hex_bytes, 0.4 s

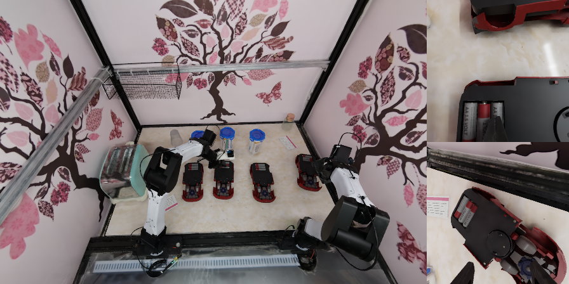R 494 729 436, 26 82 50, 35 40 -84, 55. L 39 789 511, 63 77 -1, -9 7 -99, 0. Camera 860, -2 76 65, 100 3 0

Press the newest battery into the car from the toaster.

80080080080080080066B96380156B96D8C46C6DEF
